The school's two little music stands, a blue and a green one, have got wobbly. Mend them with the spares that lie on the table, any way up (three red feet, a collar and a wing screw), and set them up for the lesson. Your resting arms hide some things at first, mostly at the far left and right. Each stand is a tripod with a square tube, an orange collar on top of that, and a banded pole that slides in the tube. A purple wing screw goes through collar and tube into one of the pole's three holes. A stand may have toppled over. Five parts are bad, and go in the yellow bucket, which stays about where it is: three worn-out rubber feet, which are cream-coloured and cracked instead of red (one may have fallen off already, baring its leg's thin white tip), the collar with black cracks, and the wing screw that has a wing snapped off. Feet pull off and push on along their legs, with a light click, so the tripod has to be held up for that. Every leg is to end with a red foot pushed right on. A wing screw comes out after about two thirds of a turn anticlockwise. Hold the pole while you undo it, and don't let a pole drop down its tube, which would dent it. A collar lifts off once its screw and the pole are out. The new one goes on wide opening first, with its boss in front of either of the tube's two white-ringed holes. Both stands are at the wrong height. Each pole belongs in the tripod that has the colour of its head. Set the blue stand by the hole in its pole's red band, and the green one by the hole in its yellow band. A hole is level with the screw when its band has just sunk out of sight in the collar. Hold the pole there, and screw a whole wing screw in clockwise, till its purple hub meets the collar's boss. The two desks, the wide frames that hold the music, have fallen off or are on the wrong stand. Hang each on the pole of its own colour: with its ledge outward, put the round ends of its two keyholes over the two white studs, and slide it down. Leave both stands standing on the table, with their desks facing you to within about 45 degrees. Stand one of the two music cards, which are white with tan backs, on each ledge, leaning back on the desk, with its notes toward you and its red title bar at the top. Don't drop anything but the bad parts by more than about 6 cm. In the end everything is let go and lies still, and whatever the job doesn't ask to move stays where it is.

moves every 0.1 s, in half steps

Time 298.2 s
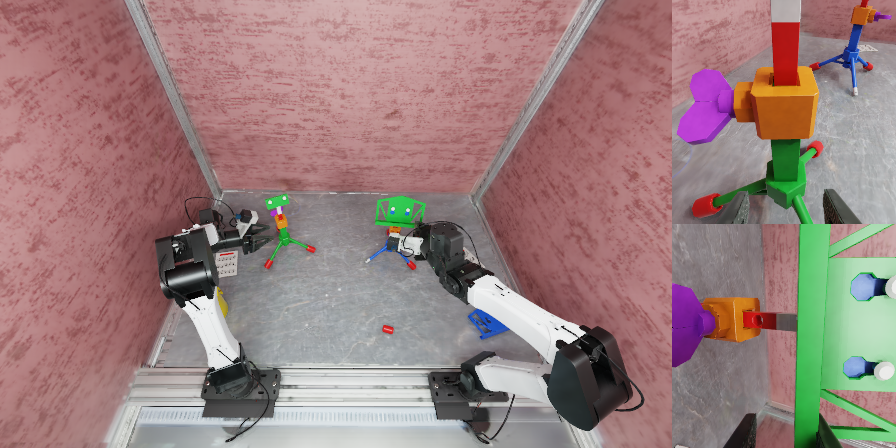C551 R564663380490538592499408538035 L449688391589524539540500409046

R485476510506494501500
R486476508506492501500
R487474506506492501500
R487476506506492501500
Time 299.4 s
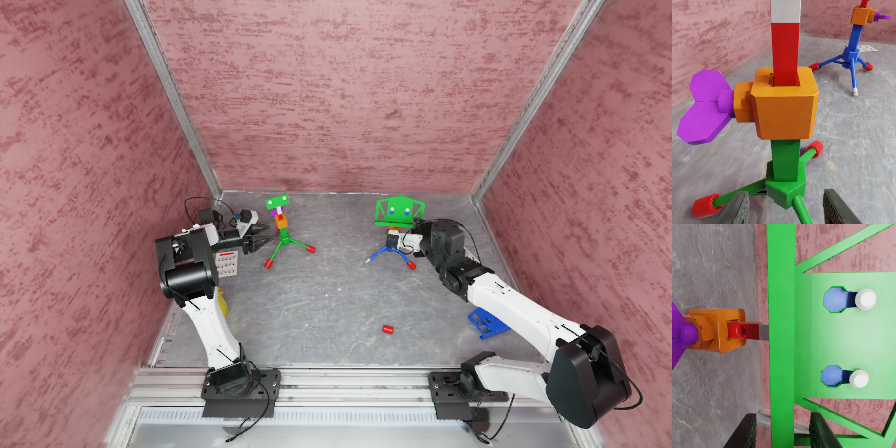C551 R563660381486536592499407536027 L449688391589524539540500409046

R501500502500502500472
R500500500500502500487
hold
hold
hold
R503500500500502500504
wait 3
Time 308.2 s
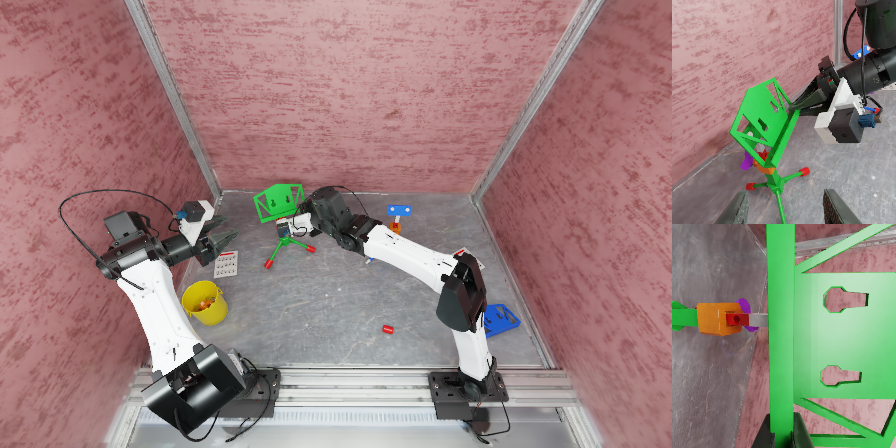C551 R475652387441541569483409538010 L441628352567522570568518429046

R493504500
hold
R498496501
R498496501
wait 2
R496502508498498501490
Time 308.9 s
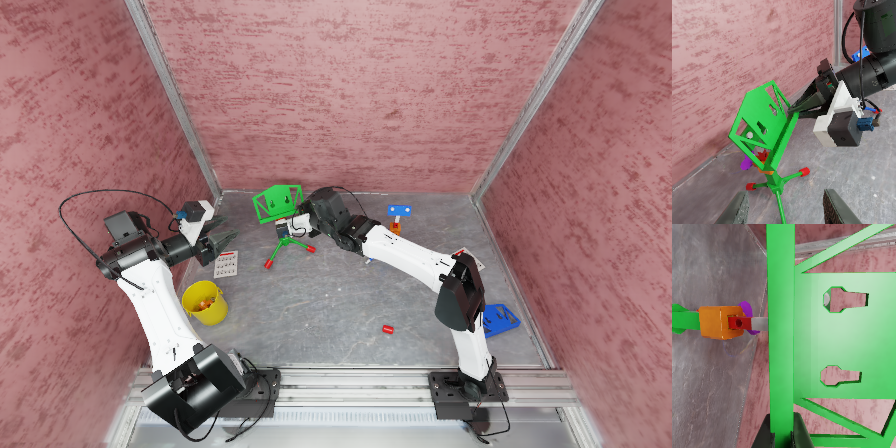C551 R475652387440541569483409538010 L441628352567522570568518429046

R492508513
R493510515
R499514516
R499512516
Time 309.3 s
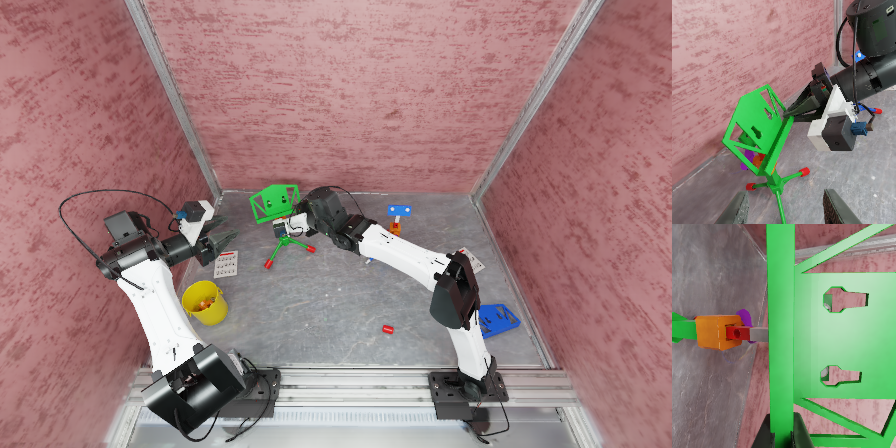C551 R472653388438540568483409538010 L441628352567522570568518429046

R500510517
R500510517
R502512520
R505512518
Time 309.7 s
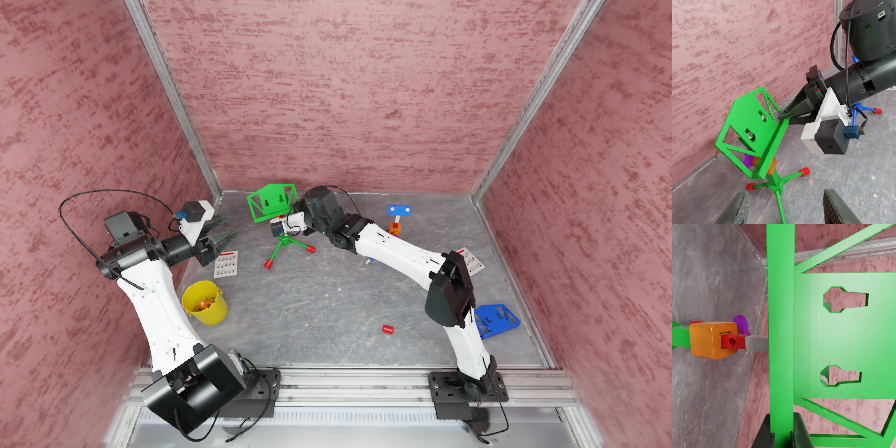C551 R470653389438539567484409538010 L441628352567522570568518429046

R512510516
R514510512
R515508511
R514508510
R515510511
R514510510
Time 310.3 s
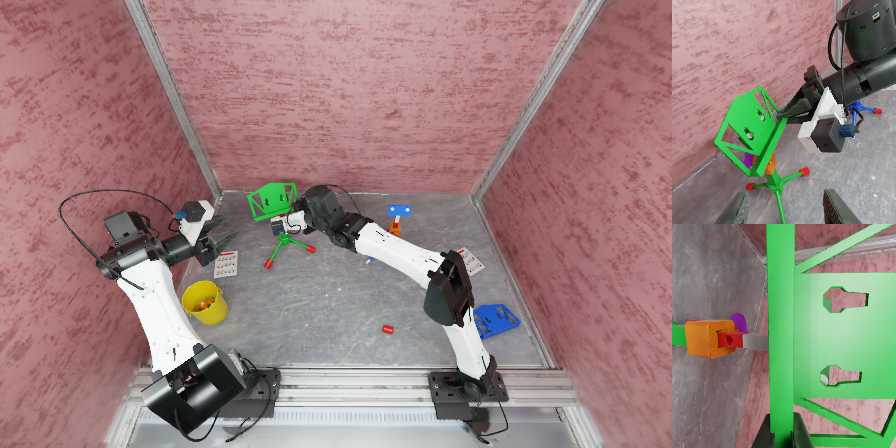C551 R470654391438540568484409538010 L441628352567522570568518429046

R509508506
R503508500
R500506497
R498502497
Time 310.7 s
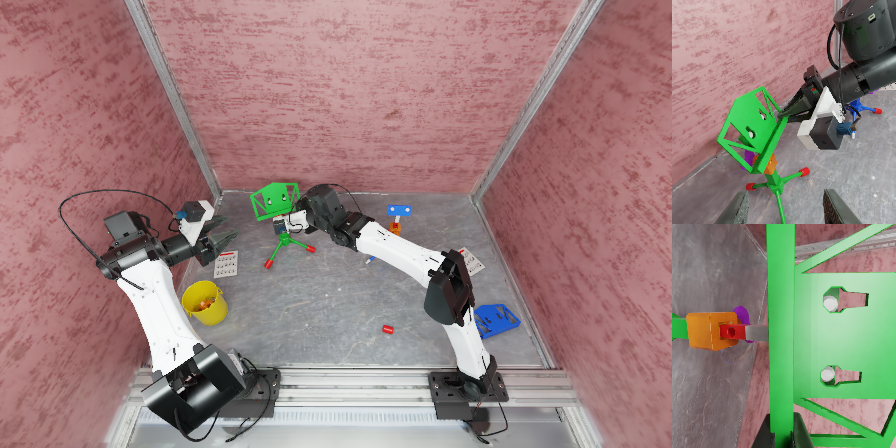C551 R472654391439541568483410539010 L441628352567522570568518429046

hold
hold
hold
hold
R500500500
R503500500
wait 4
R500502503
R499504506
R497506510
R496506512
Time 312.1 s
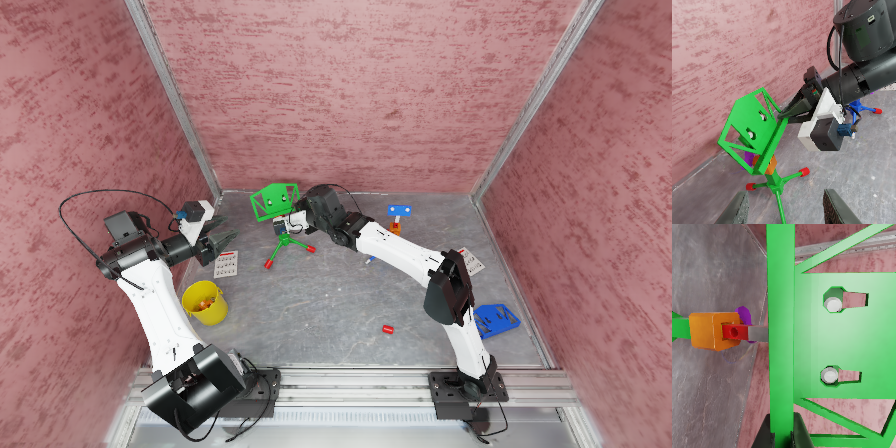C551 R471655391439542567482410539010 L441628352567522570568518429046

R496504512
R500496510
R501490509
R503488508
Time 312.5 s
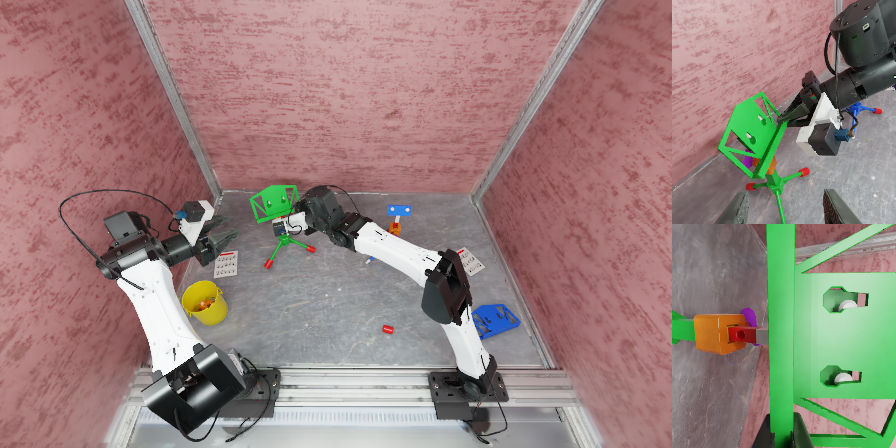C551 R471657392439542567481410540010 L441628352567522570568518429046

R503488508
R502492506
R501496504
hold
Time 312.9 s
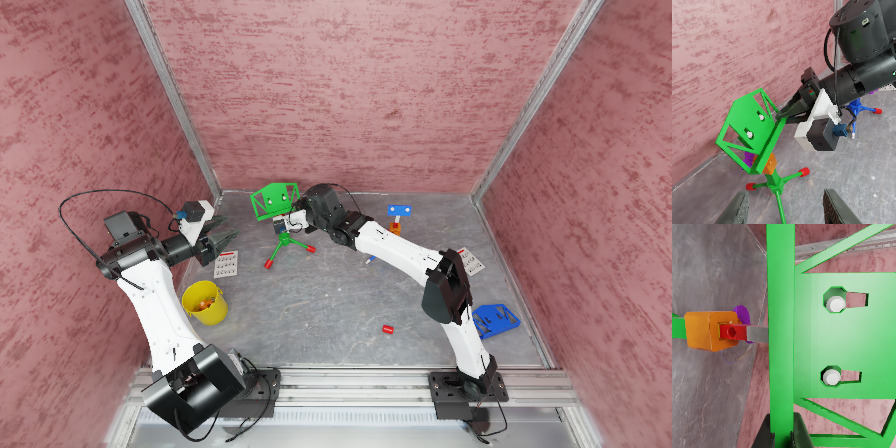C551 R471655393439541568482410539010 L441628352567522570568518429046

hold
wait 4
R498500504
R497502507
R497504510
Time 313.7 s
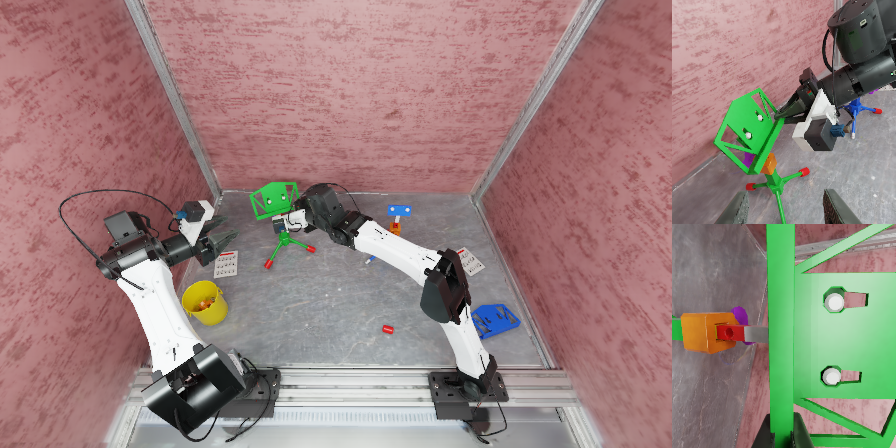C551 R471655393439541568483409539010 L441628352567522570568518429046

R498506511
R499506508
R501504504
hold
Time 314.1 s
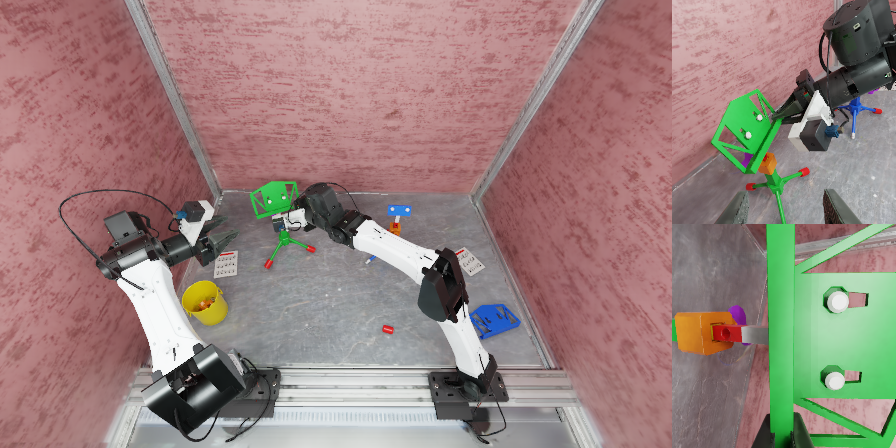C551 R470656395439540568483409539010 L441628352567522570568518429046

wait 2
R502504496
R504508495
R505512494
R506516491
R507520490499500496490
R511524488498502494490
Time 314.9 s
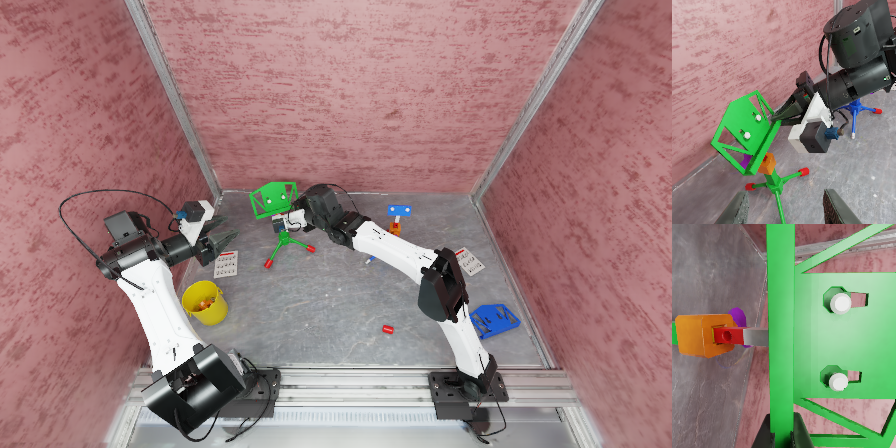C551 R470657395438539568484409538010 L441628352567522570568518429046

R512522486497502492490
R512522486495502493490
R512522486494500492490
R512522486494500492490
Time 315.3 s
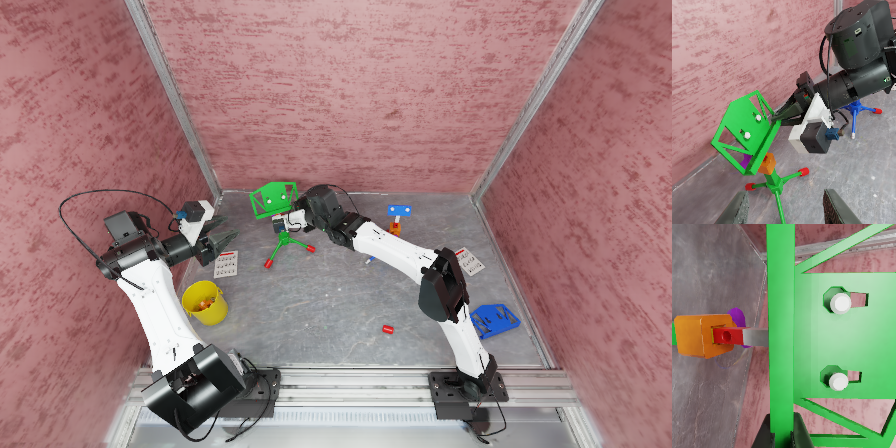C551 R470657395438538568485408537010 L441628352567522570568518429046

R512522486494502492490
R512522486494502492490
R509518489495500493490
R507508493
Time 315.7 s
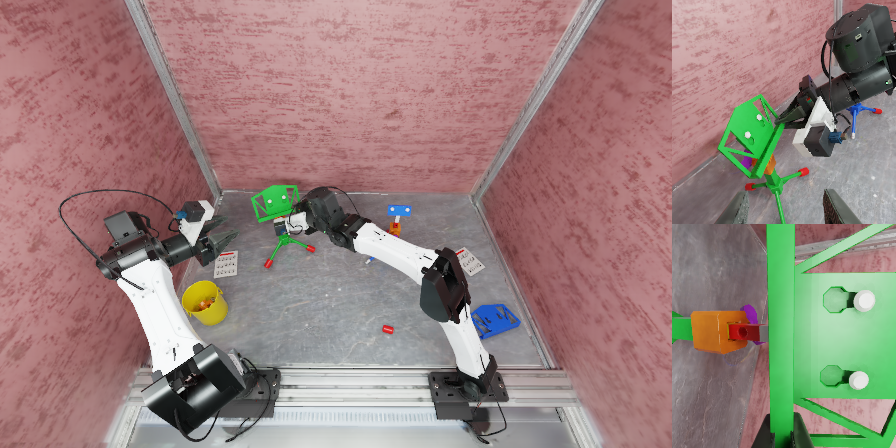C551 R471659394438541567483409539010 L441628352567522570568518429046

R505502494
R504502495
hold
hold
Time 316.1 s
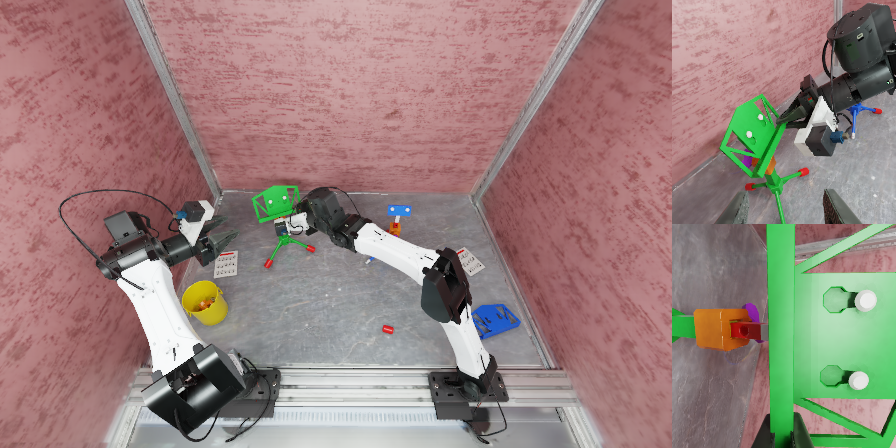C551 R471659394439541567482410539010 L441628352567522570568518429046

hold
R503500500499502498523
R503502500499502498523
R501500502500502500519
R495488503
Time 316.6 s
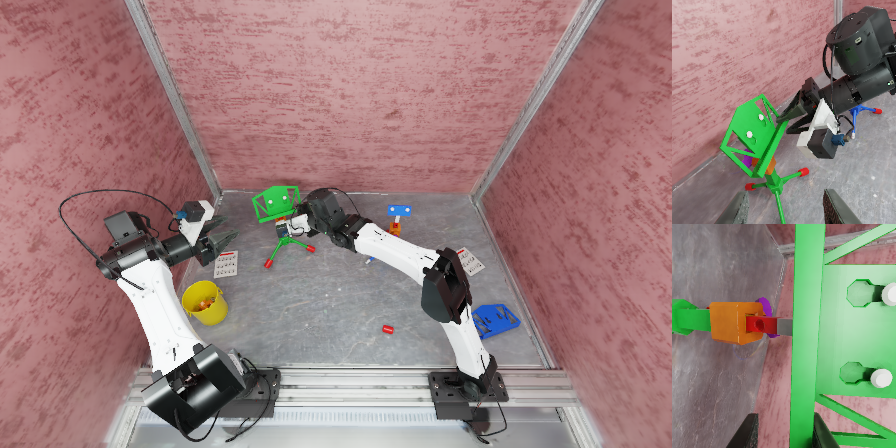C551 R473662393441545567480411541032 L441628352567522570568518429046

R493482505505500507500
R493482505505500507500
R510472486505500507500
R527462466503500505500
R535470439497498500500
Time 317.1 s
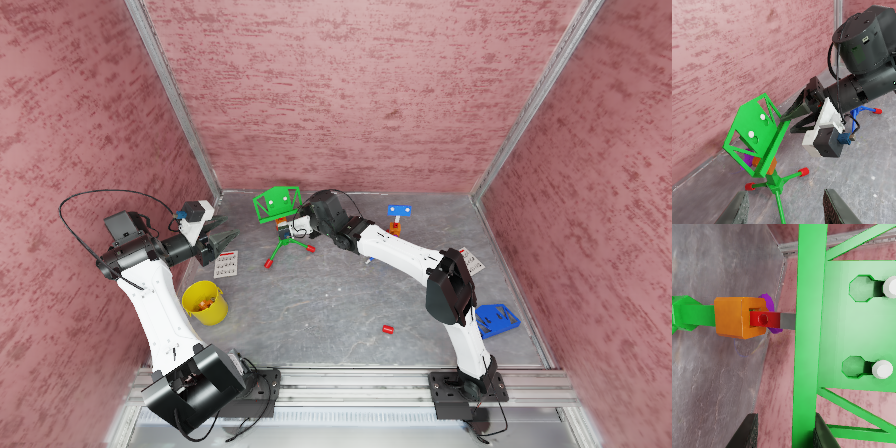C551 R475661391441544567480411541033 L441628352567522570568518429046

R531476419490498497500
R519494423488498494500
R508522418480496489506
R506540418475498486506
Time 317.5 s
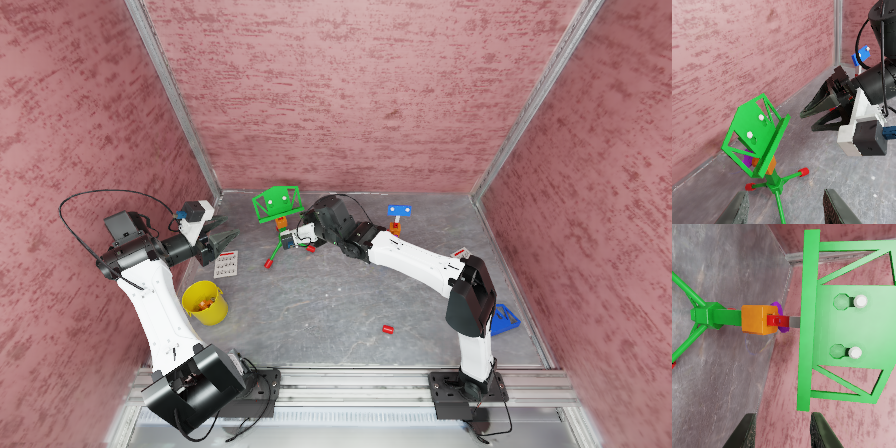C551 R478658379441548564476413544037 L441628352567522570568518429046

R507548412471498484500
R508536431476500487500
R511530429478500489506
R517530424478502486506
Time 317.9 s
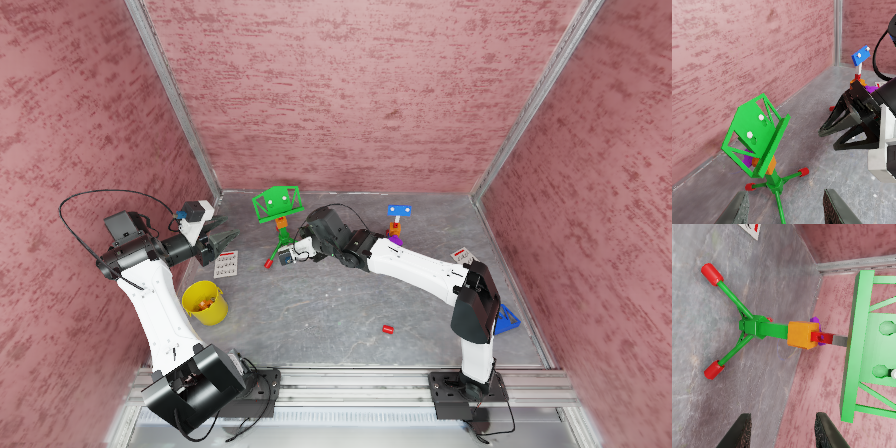C551 R478663368443559558470420552042 L441628352567522570568518429046

R521534412475500486500
R515524431480500489500
R522526431479500488500
R529530430478502486500
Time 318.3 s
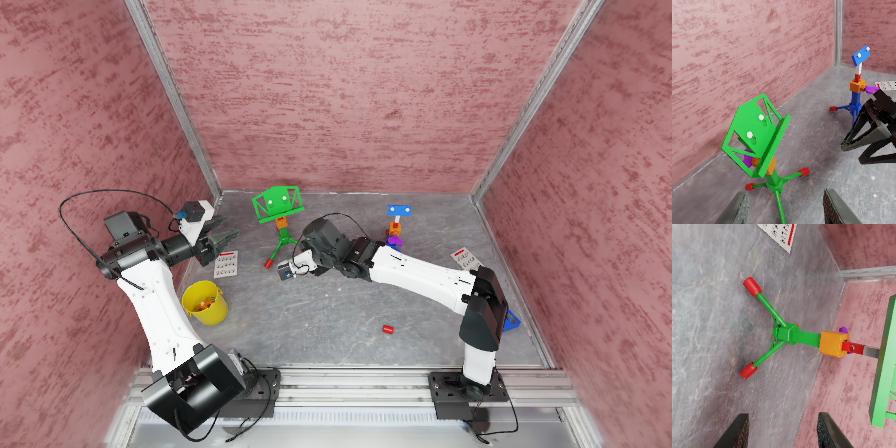C551 R480666358446566552464426557044 L441628352567522570568518429046

R535536414475500481500
R551542427470498482500
R571548452467498481500
R578552472468500483500
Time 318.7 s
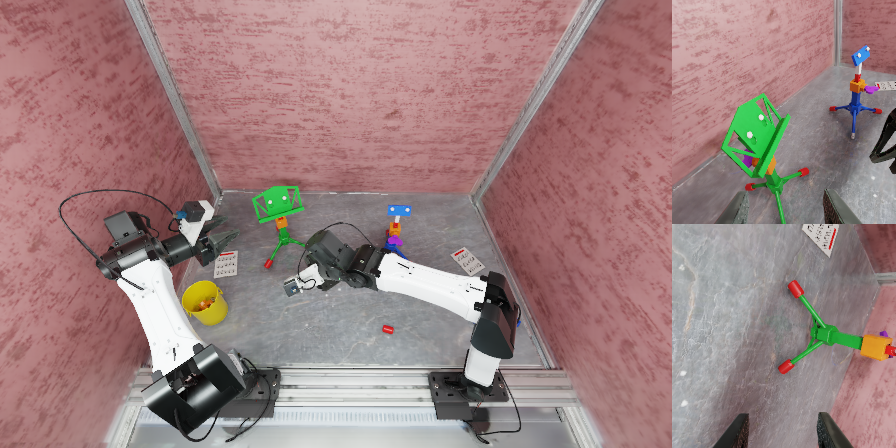C551 R487671348451576543458436564044 L441628352567522570568518429046

R581550494470500485500
R579548505471500486500
R577546509470498489500
R581544507471496491500
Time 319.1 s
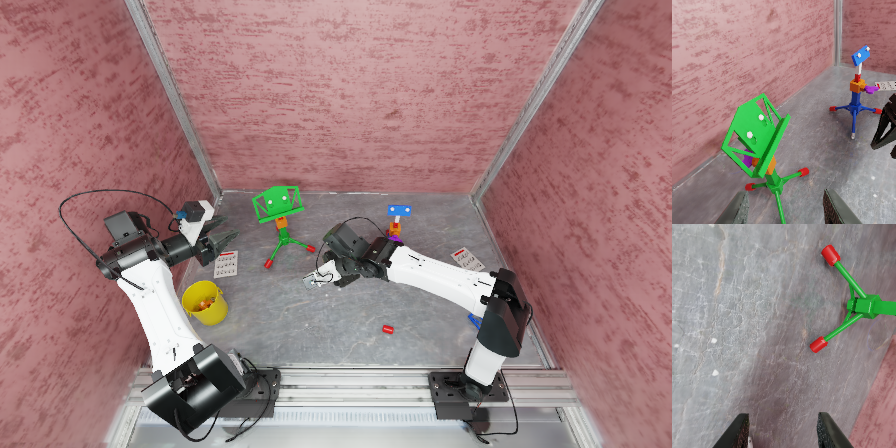C551 R499678352458583536457447573044 L441628352567522570568518429046

R580542500470494492500
R580540495469492495500
R581538490469494498500
R583538483466494500500
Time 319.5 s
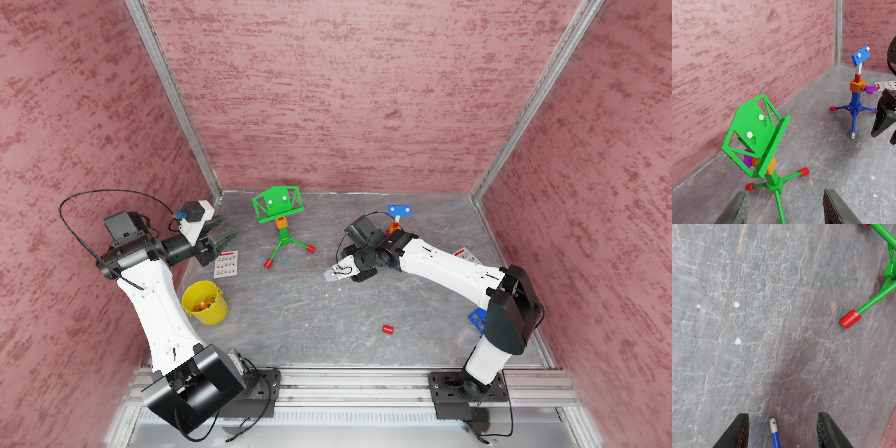C551 R513684355461588527457457579044 L441628352567522570568518429046

R582536477466494500500
R581532472465494505500
R581530465463496507500
R580528461461496510500
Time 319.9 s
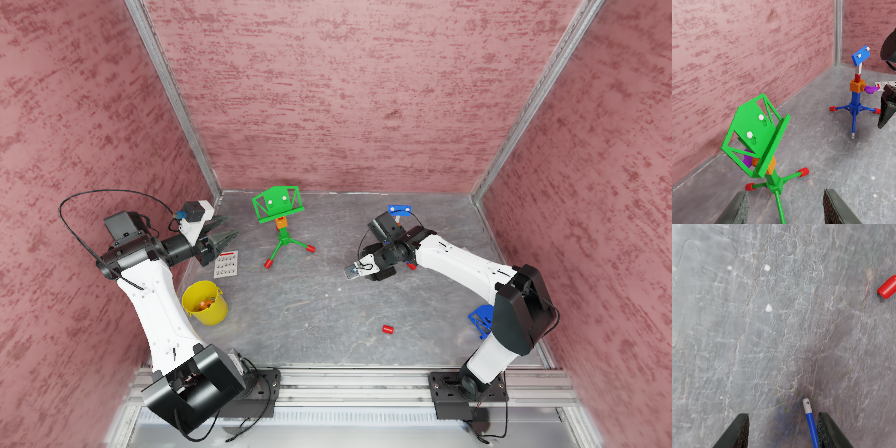C551 R527689355460590516460467586044 L441628352567522570568518429046

R578524455462498515500
R579522449459498519500
R572518446462500519500
R567510443461502525500
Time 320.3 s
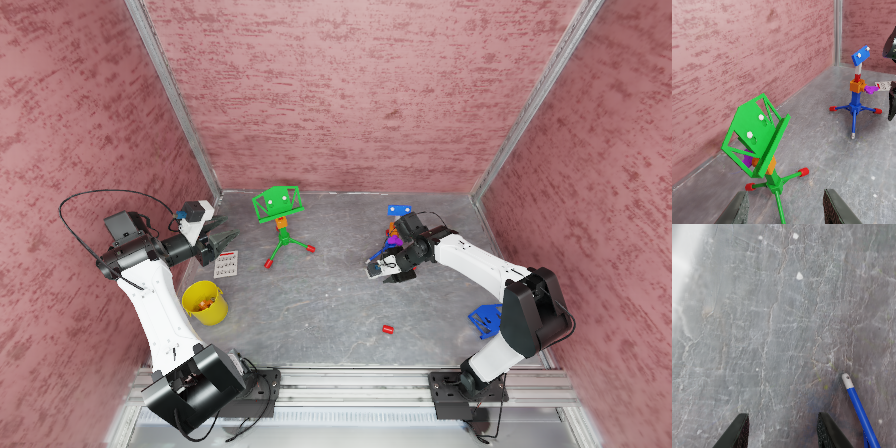C551 R541692353455589506467477592044 L441628352567522570568518429046

R565508437462504529500
R548502439465502527500
R544498437467504533500
R542492434468508537500
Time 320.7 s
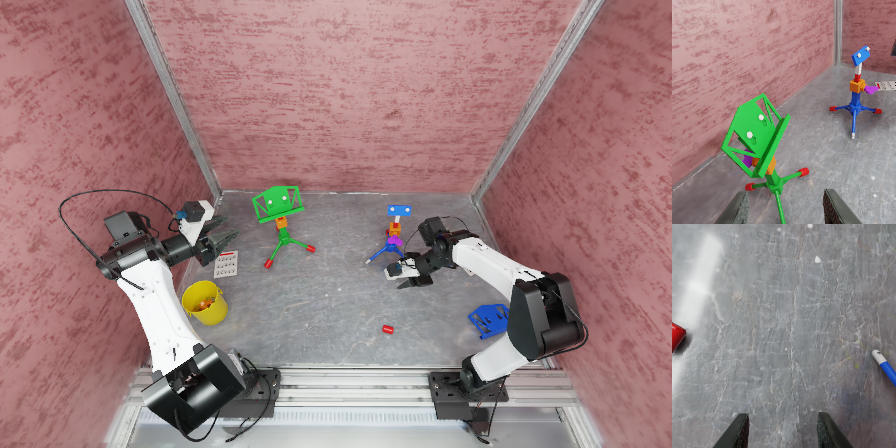C551 R552694349445584499475485596044 L441628352567522570568518429046

R545488429468514545500
R543482433470518548500
R530474435475518552500
R521470439478520552500
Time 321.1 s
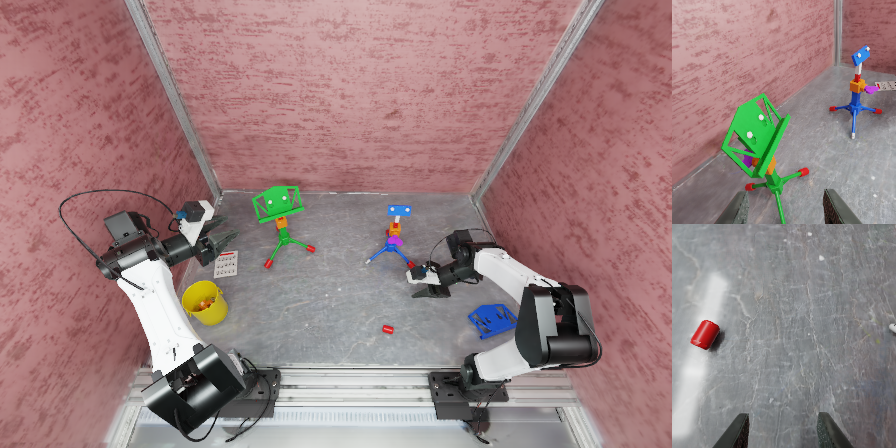C551 R562694342431572500490490599044 L441628352567522570568518429046

R515464445482522554500
R513460452485524555500
R510458469489526554500
R507454483494528553500
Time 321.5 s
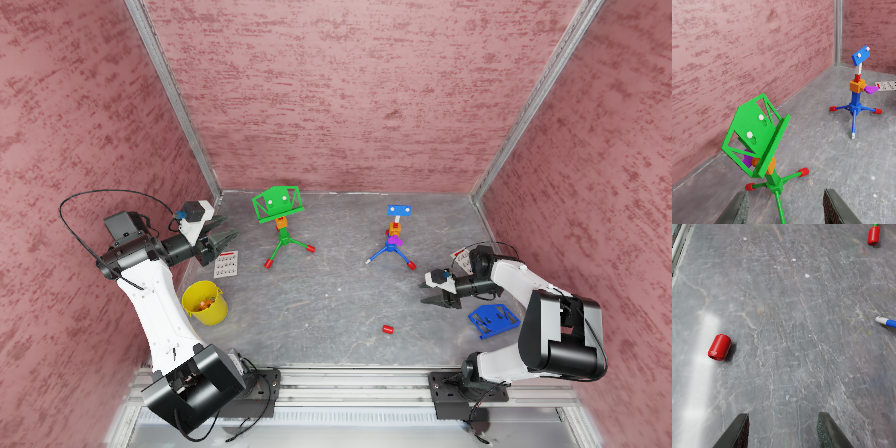C551 R568691338419558510507492599044 L441628352567522570568518429046

R503454518496520547500
R498454546496514540500
R497458561495508535500
R494464575495506528500
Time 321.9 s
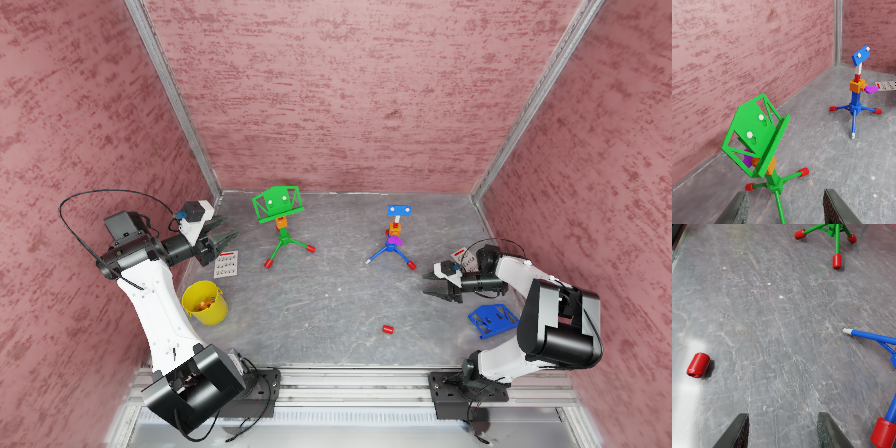C551 R570687346413547517514490599044 L441628352567522570568518429046

R490472580493502525500
R486478584492500523500
R484484558488500521500
R478488552488500521500
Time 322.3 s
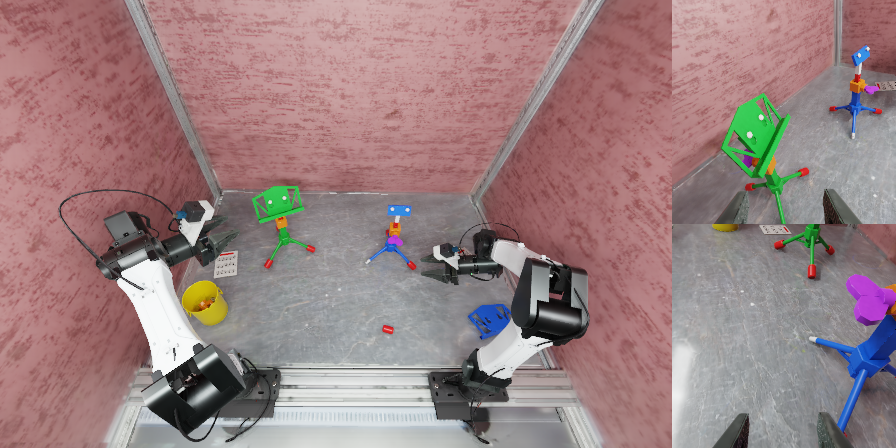C551 R570686359412543518514488598044 L441628352567522570568518429046

R475490559486500522500
R472492578486498522500
R468498584486498522500
R465502579483498522500
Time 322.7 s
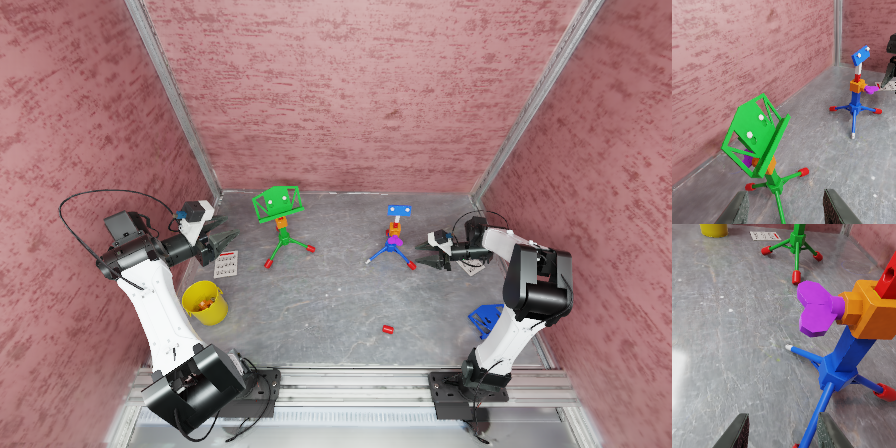C551 R568686372410540517513487598044 L441628352567522570568518429046

R464504570483496522500
R471502550482498520500
R472506537482498520500
R474506528481498518500
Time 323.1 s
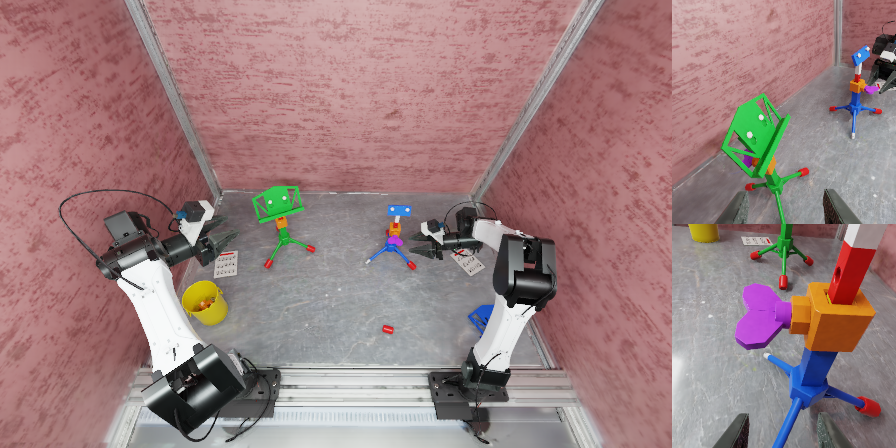C551 R565687381409538515512488599044 L441628352567522570568518429046

R472508527483498517500
R473508524483498517500
R477508516483498517500
R479506515483498517500
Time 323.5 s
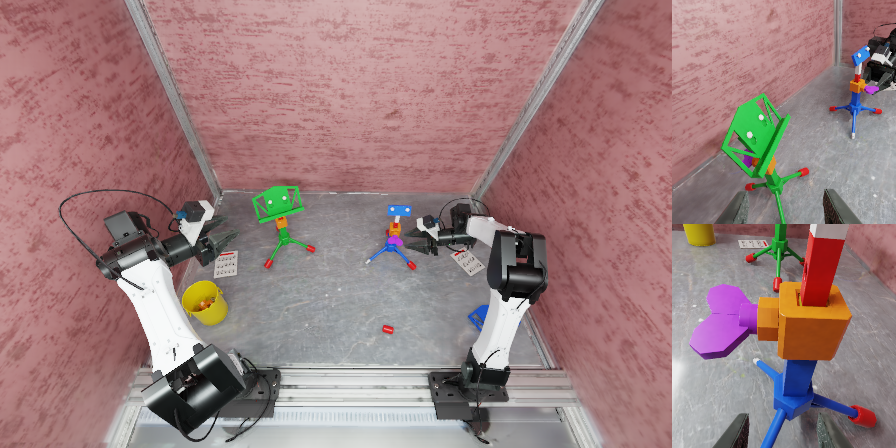C551 R562689386408536514511490599044 L441628352567522570568518429046

R481506511484498516500
R480506509484496516500
R479506508484496516500
R480508507483496514500
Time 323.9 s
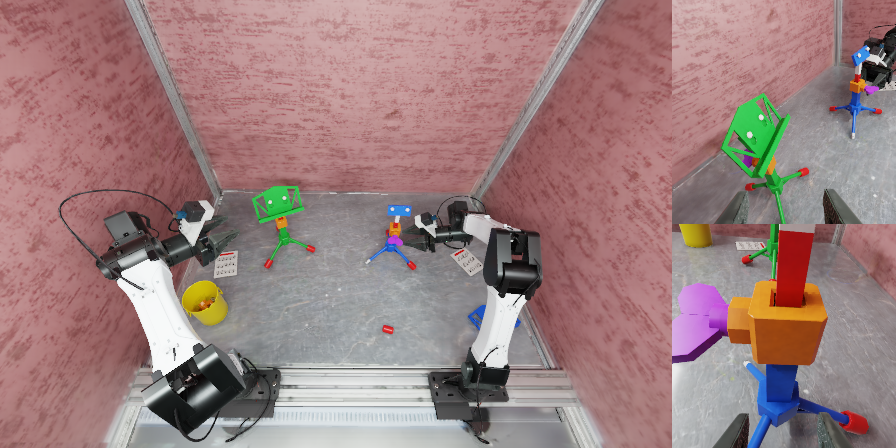C551 R561690389407535513510489599044 L441628352567522570568518429046

R483506500483498514500
R487504495483498514500
R487504492483498514500
R487504492483498514500
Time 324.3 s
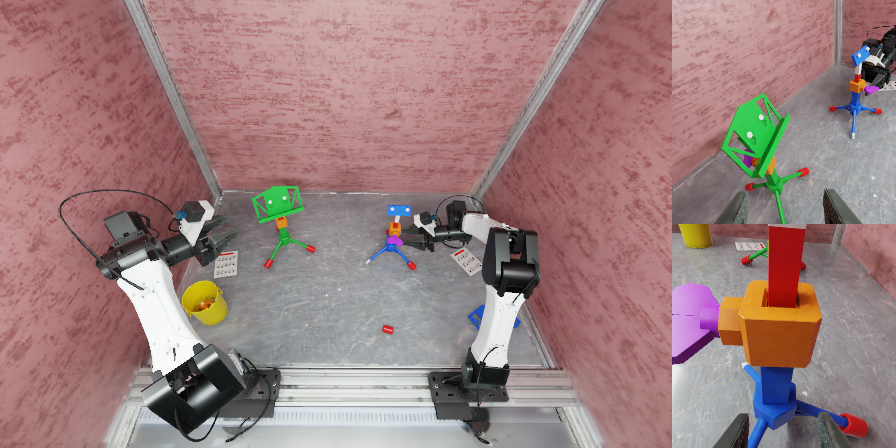C551 R561690390407535513510490599044 L441628352567522570568518429046

R487504492485498513500
R487504492485498513500
R489504491485500510500
R493500493489500508500
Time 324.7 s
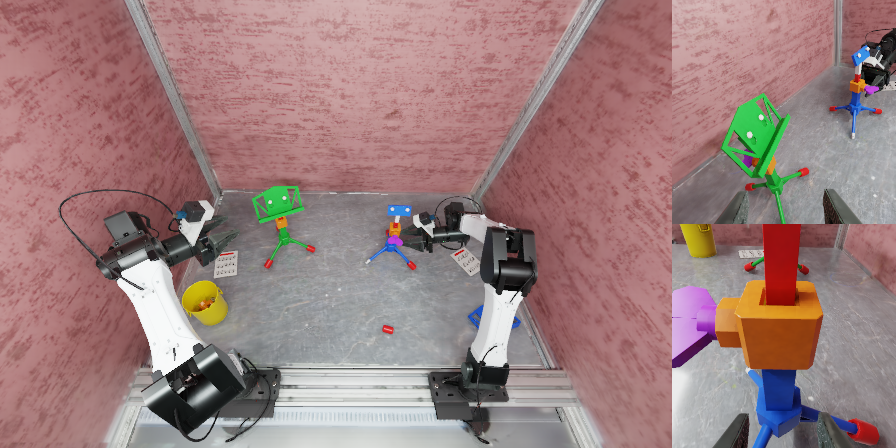C551 R559691389406532511510495599044 L441628352567522570568518429046

R497496495493500505500
hold
hold
hold
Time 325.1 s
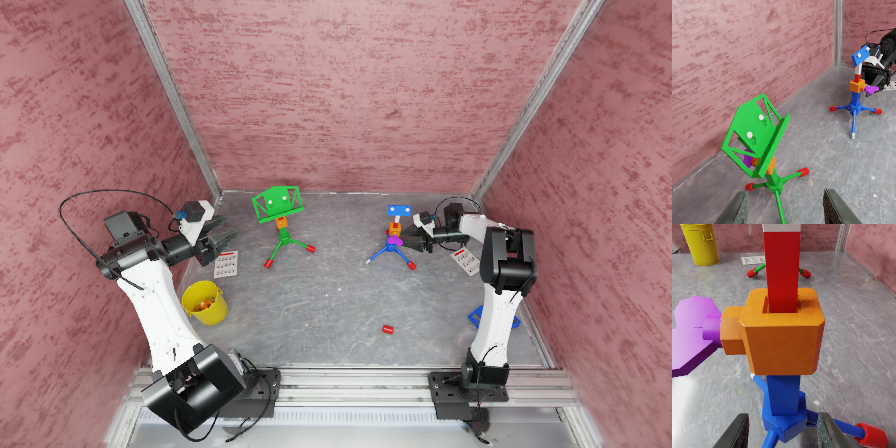C551 R559690389405530510510498599044 L441628352567522570568518429046

hold
hold
R489506505503500498500
R478508511506500498500
R479510508506500498500
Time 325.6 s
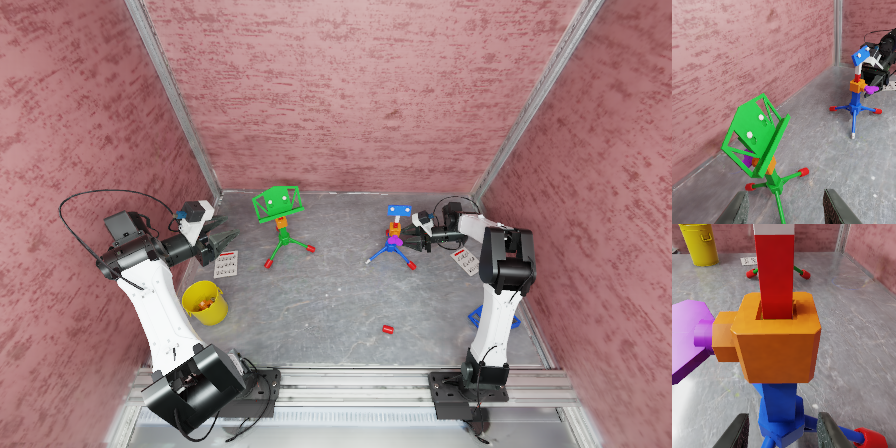C551 R557690389405530510509498600044 L441628352567522570568518429046

R476512505
R479510505
R480506507
R486502505505502497500
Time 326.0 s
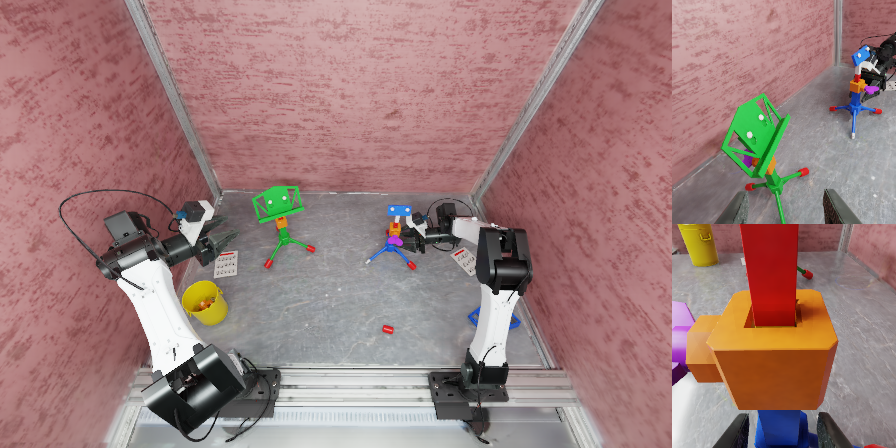C551 R553693390405529509509498600044 L441628352567522570568518429046

R488500504
R490500503503502498500
R487502499
R484500499502502496500
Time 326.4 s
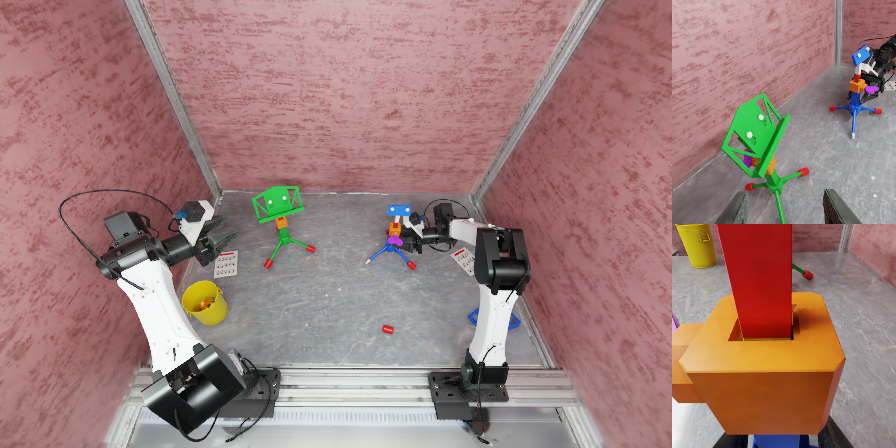C551 R551694390405529509509500600044 L441628352567522570568518429046

R486500498
R493496500504502495500
R500492503507502495500
R502492503507504495500
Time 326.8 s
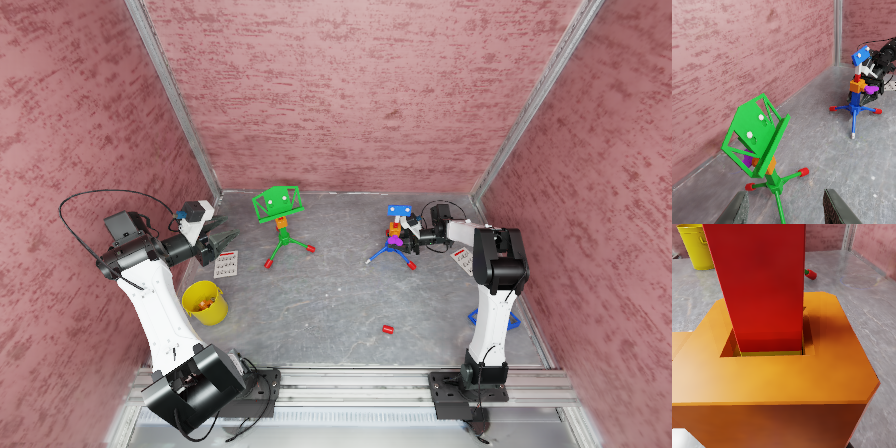C551 R549694389404529508509502600044 L441628352567522570568518429046

R504492502507504495500
R504492502508502494500
R504490502508502494500
R502486503509502496500
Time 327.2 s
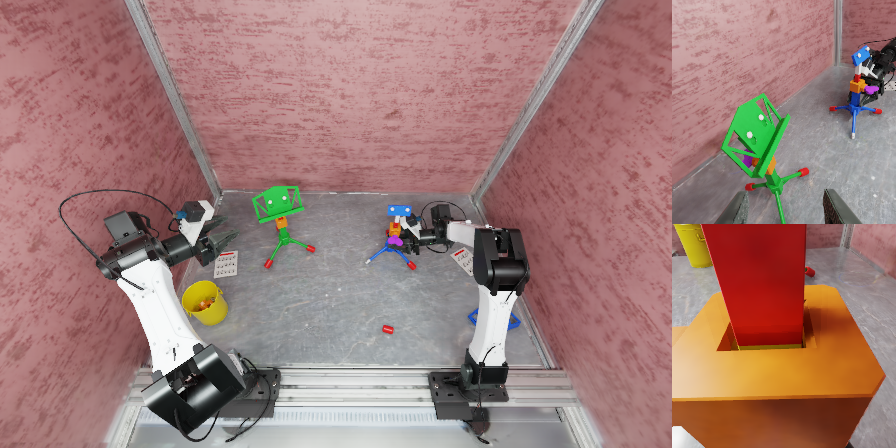C551 R550694390405530509510501600044 L441628352567522570568518429046

R502488503506500498500
R501496502
hold
R500504500
hold
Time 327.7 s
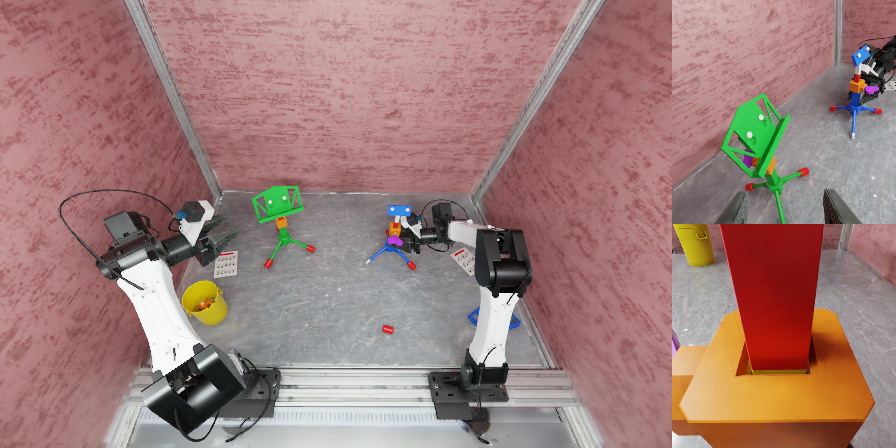C551 R550693390405530510510499599044 L441628352567522570568518429046

hold
hold
hold
hold
